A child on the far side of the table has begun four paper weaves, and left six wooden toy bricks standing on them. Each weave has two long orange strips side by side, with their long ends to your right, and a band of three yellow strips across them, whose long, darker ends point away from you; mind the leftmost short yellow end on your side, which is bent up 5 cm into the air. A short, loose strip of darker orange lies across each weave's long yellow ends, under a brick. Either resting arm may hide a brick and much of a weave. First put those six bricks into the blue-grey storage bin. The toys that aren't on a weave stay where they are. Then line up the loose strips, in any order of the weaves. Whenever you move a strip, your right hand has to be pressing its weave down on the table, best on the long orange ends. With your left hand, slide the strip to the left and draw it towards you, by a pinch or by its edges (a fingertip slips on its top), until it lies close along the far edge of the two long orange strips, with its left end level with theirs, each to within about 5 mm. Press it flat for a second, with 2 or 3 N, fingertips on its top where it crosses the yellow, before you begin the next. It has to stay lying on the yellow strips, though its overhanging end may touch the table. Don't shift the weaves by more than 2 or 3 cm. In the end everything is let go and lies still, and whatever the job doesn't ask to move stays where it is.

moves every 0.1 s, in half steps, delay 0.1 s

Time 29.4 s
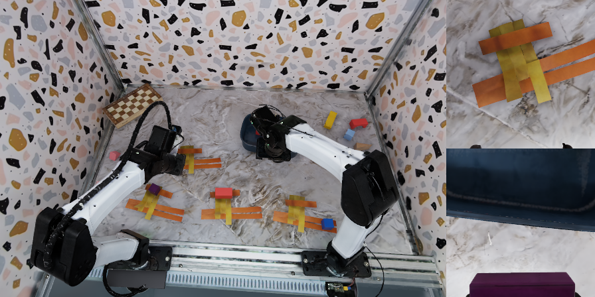C558 R537699368508594533599496487059 L450695355513585551597501475049

R497490561501508505490 L438514417490512501500
R497492561501508505490 L439516415490514501500
R498492559501508505490 L441518414488514500500
R498494555500508504490 L449518417488516500500
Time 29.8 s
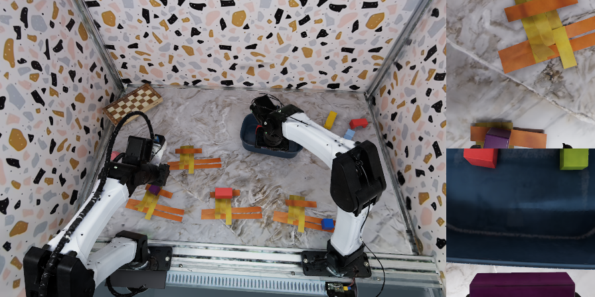C558 R537699377509594533598497482059 L438695346512586550597501476049

R497494540500506504490 L471518432488518500500
R497494533500504504490 L481518438489518498500
R497494528500504504490 L487518444489518498500
R496494530501504505490 L486516445492514498500
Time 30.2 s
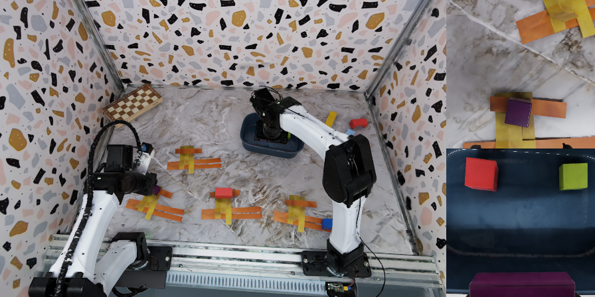C558 R538699383510594532598496479059 L430696339511587547597501474049

R497494528501504505490 L492514451495514497500
R498494522500504504490 L498514457495514497500
R497494521 L502514462495514497500
R496494519502504504490 L504514465494512494500
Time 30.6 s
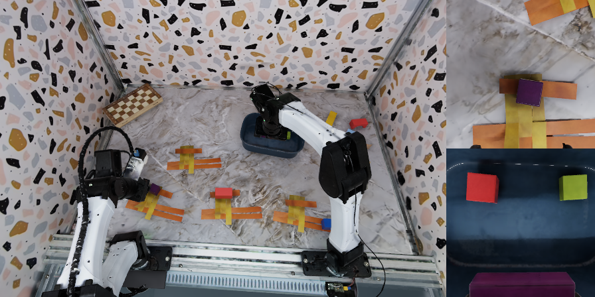C558 R538699387511594532597496478059 L427696335511588546596502473049

R497496517 L503514467496510495500
R496496519 L502512469496510495500
R497494521502504504490 L505512468496510495500
R499494518502504504490 L509510473497510494500
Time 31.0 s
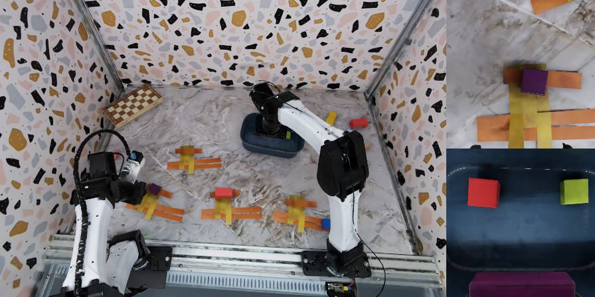C558 R538699388511594532597496478059 L424697333511589544596502472049

R499494513502504504490 L515510479499510495500
R499494509 L517508482499510495500
R498494511 L519508483499508495500
R498494511502504504490 L516508484499508495500
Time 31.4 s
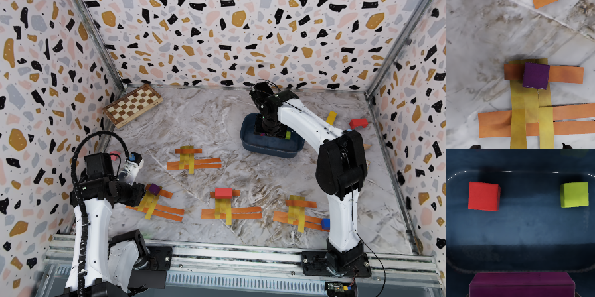C558 R538699388511594531597496477059 L424697332512589544596502471049

R498494511502504504490 L516508484499506495500
R498496508 L514506488499506495500
R498498503 L511506490
L508504495
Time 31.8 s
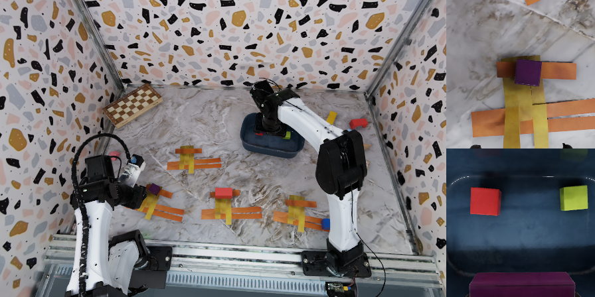C558 R538698389511594532597497476059 L426697330515589543595500468049

hold
hold
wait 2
R501528510 L503524515508504498500
R504556521 L507550532515510495500
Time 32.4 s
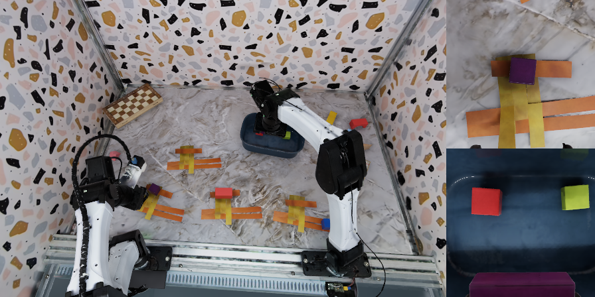C558 R538698390510594532597498475059 L426699330516589543595498468049

R506562522 L508550537516512496500
R508578521 L508542553524514495500
R507574520 L506534564527514497500
R504568521 L507536562527514497500
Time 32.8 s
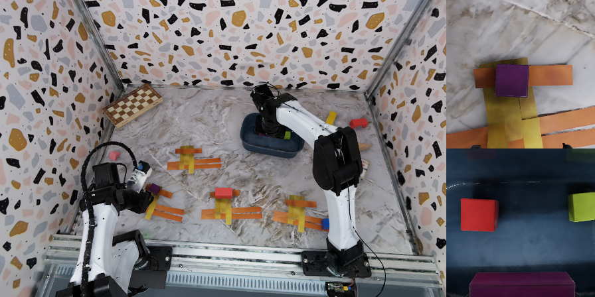C558 R539708393510594531596498473059 L429710333523586545592496462049

R504550514 L505518551524510498500
R502542508502494501490 L503508550522506502500
R501538505500494500490 L502506548518504501500
R502540504 L503512541513502501500
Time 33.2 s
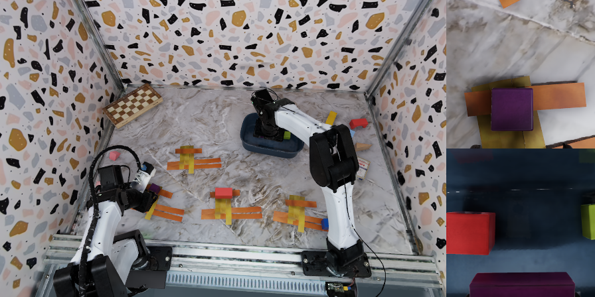C558 R539714396509594532596499474059 L430715337526583549590497457049

R502540501 L502512536511498502500
R504538498 L502510532509498501500
R504534498 L499506530509496501500
R504530498 L496506530508494502500
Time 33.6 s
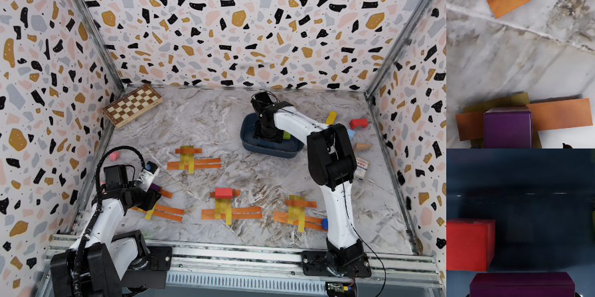C558 R539718397509594532596500474059 L431718340527583549590497456049

R505532496 L496508526506494501500
R506532494 L497508524505494503500
R504528493 L492504521505494503500
R504522493 L493500517505494503500
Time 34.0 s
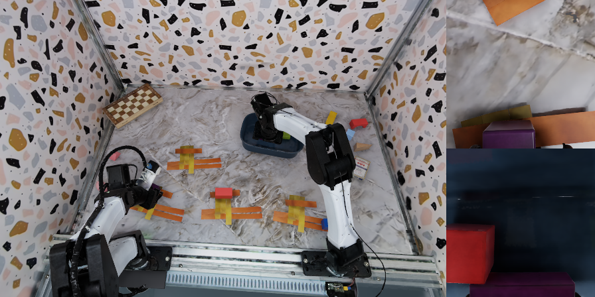C558 R539721397509594533596500474059 L432720341528582550589497455049

R505516491 L489498514505494503500
R505516491 L491500511502494504500
R505516491 L491500511502494504500
R505512491 L492500509502494504500
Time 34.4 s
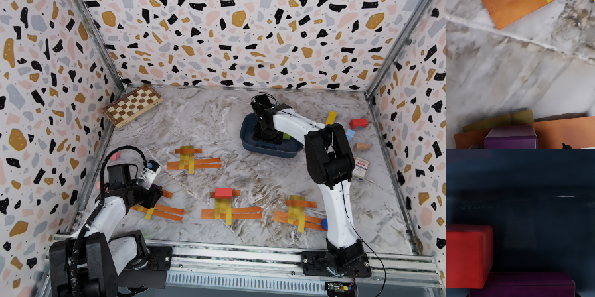C558 R539722397509594532597499475059 L432719342527582551590498456049

R502506497 L493500508
L494500506
L498500503
hold
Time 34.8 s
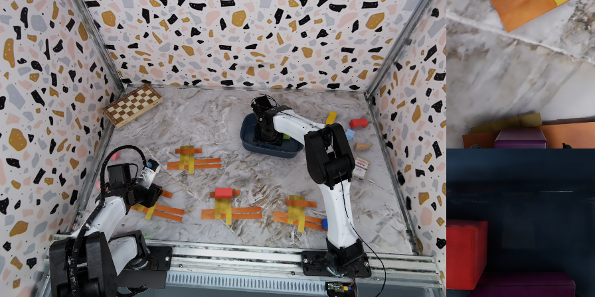C558 R539723397509594532597499476059 L431719343525582552591499458049

hold
hold
hold
R501500498500500500514 L500500500500500500468
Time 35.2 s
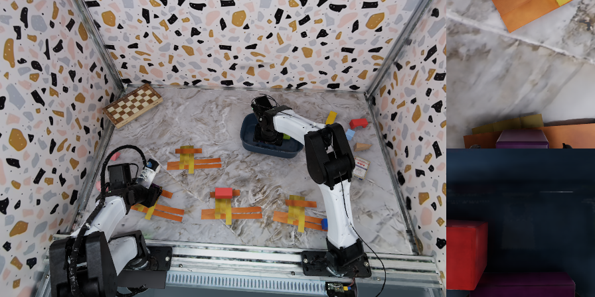C558 R539723397509594532597499476059 L431719343525582552591499458049

R501500498500500500512 L500500500500500500468
R501500498500500500508 L500500500500500500483
L500500500500500500489
L500500500500500500489
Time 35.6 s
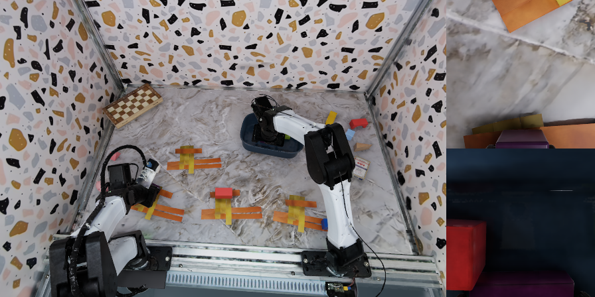C558 R540723396509594531597498476071 L431719343525582552591499458029

L500500500500500500489
R500486500 L500488500
R499476502 L500478500
R503436488 L500430500
R508396475 L501384503
R513360459 L530366516
R514334453508500502500 L563386511497500498490
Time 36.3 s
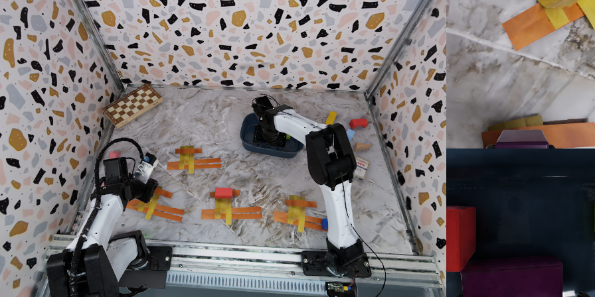C558 R541718392511595528597496476071 L432704347524578557590503457029

R519358444508498502500 L581444504489496496490
R522396434 L574480509489486496490
R527434423 L563494519492480498490
R521462436497496498500 L539490525498478499490
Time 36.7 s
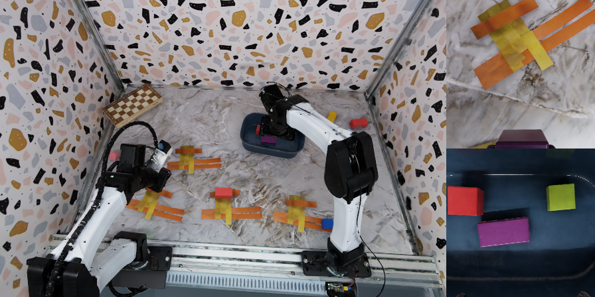C558 R545700385509594532597499476071 L448699347528582550588499452029

R520470438498496499495 L540476542508478498490
R521472436500494500495 L550470553514478496490
R527472426501494503500 L569470557515482495490
R517468447504494505500 L553470548515484495490
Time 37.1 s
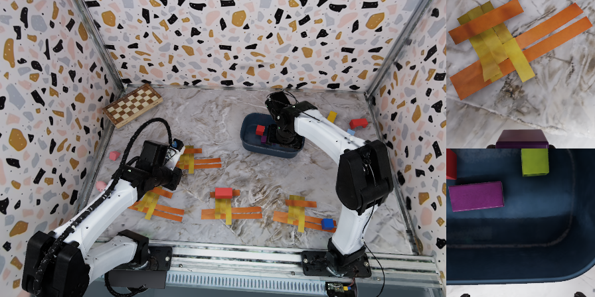C558 R549699373510595528597496478066 L458700350526583550590499456029

R518468450507496504500 L551468551515482495490
R522474448505496503500 L559466553516484496490
R528482433503496502500 L575468558516486496490
R519478451505496503500 L558472548515488495490
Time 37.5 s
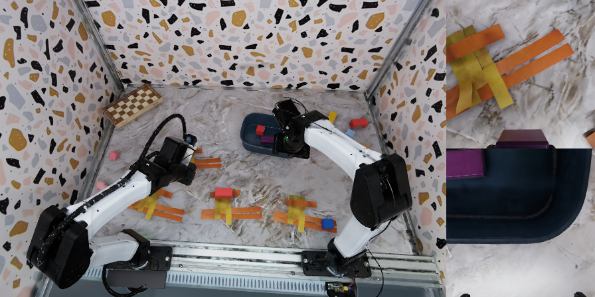C558 R553698364509596528598496479066 L468699355524581553591500458029

R519478451505496503495 L555470549515484495490
R523480446504496505495 L561470550515484495490
R529486431502494504500 L576470556515486495490
R522482448502496504500 L560474544513488494490
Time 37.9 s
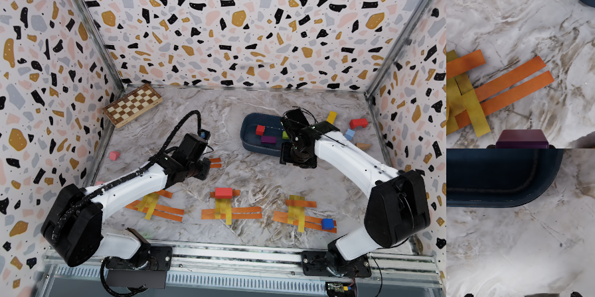C558 R558697355508596528598497481061 L479699359523579556592501461029

R522482448503496502500 L557474545513488494490
R525488443502496501500 L561474545512486495490
R533492424499494502500 L578474553514488496490
R525488443 L561478543512490495490
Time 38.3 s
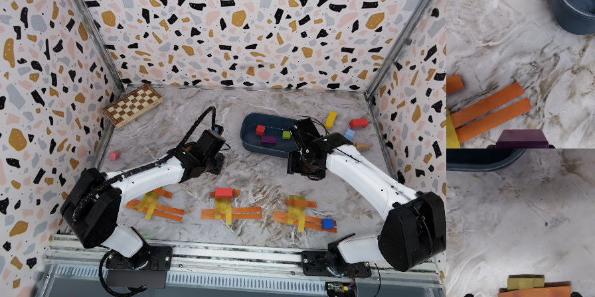C558 R562697346507595529598498482061 L490698364522578559593500464029

R523488441499496502495 L556478542512488495490
R523492437497494501495 L561478543512488495490
R532496422497494501500 L576478549514488496490
R526492436 L558484536510490499490
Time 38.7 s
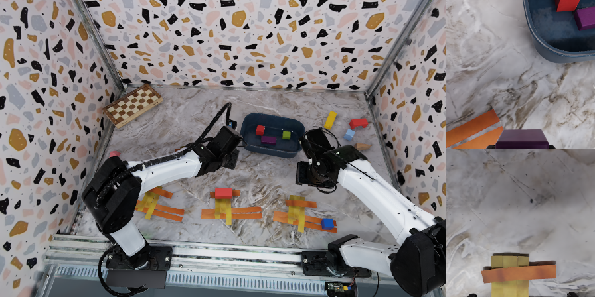C558 R566696337506595529599499484057 L501697369522575562594500466029

R526492436 L555484537510490499490
R525496434496494500500 L559482542510488499490
R532498422496494500500 L572482547510488499490
R524496435496494500500 L551490535506490501490
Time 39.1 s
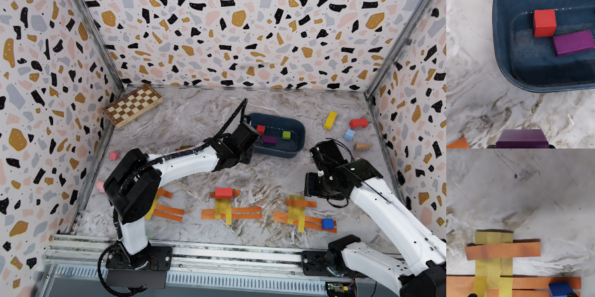C558 R570695327505595530599499485057 L513695375523572566595499469029

R525498434496494500500 L548494528505490503490
R525502429493494500500 L549496531504488505490
R531502421493494500500 L564494538507488504490
R523500433494494499500 L547498530504490505490
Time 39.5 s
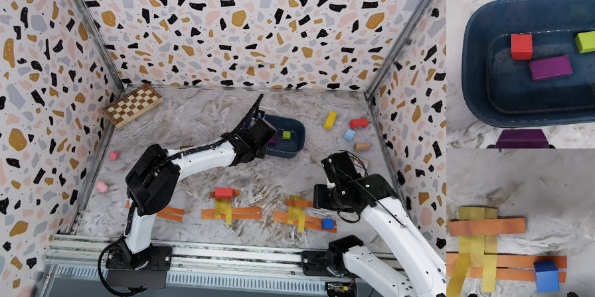C558 R575695318504595530599500486057 L525695379522570568596498471029

R520500438494494499500 L536502521503492506490
R516502445494494499500 L526500520503492506490
R517504447493494500500 L526496522504492505490
R513502454493494500500 L520500521504492505490
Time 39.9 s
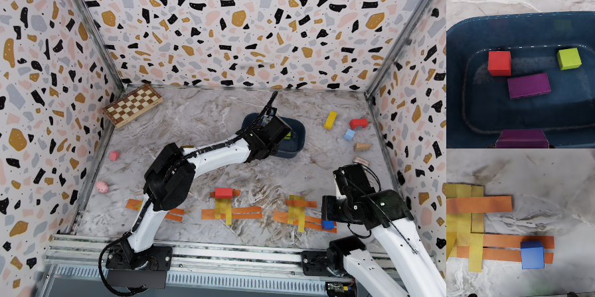C558 R578694311504595530599500488057 L532694382522569569596498472029

R512502460495494501500 L515502518503492506490
R506502466496494500500 L512502514503492506490
R506502471497494501500 L509502512503494506490
R504500474497494501500 L506502513503494506490
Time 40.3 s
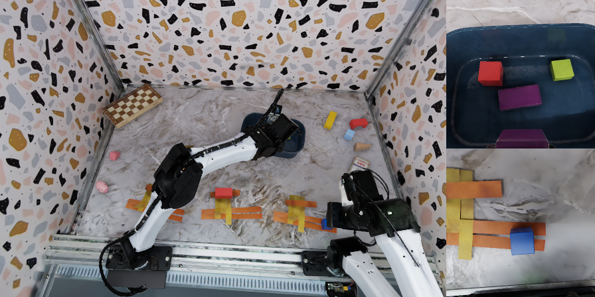C558 R580695307504596529599499488057 L536694384521569570596498473029

R504500474 L506502513503494506490
R504500474 L508500514503494506490
R501500479 L503502511501494505490
R500500484 L496504507501494505490
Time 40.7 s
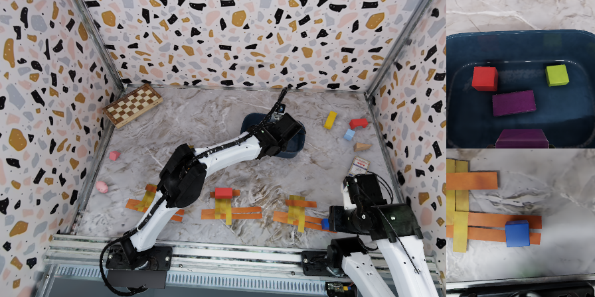C558 R581695304505596529599499488057 L539694385520568570597498474029

R497500489 L491504507501496505490
R498500492 L491504507501496505490
R497500494 L491502507503496506490
R497500494 L491502507501496505490
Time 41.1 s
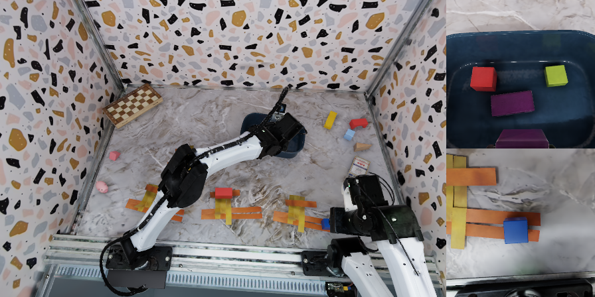C558 R581695304504596528599499490057 L539694385520568570597498475029

R497500494 L494502506501496505490
R499500495 L497502505
L496502502
hold
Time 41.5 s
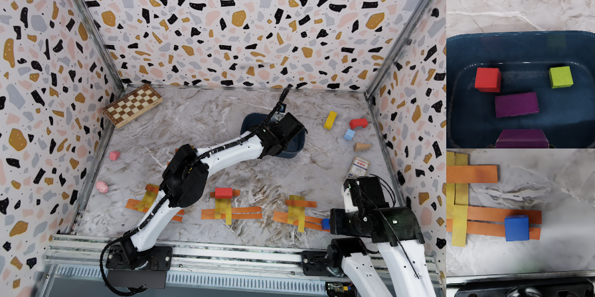C558 R581695303504596528600499490057 L538695385517568571597501476029

hold
hold
hold
R500524512496498500500 L506520522
R501548522493496500500 L512540542
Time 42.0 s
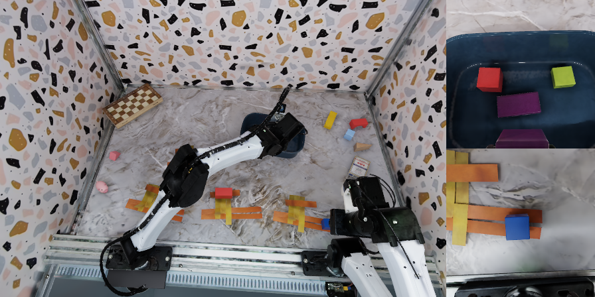C558 R581695303503596527600499490057 L538695386517568571597501476029

R499546525493496500500 L515542541
R499548534495496501500 L512550554
R496550542496494502500 L513546561
R499544537 L517526554503502495490
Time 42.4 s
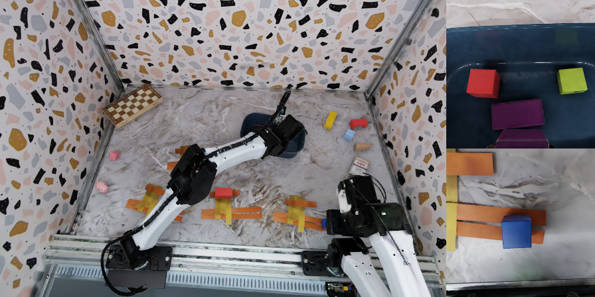C558 R581705304503598520600499492057 L540704392514569571598503478029

R499546534499496502500 L518530552503504495490
R500542532504496500500 L518532548500506496490
R500546528502496501500 L520530549501506494490
R500532523 L513524538500506496490
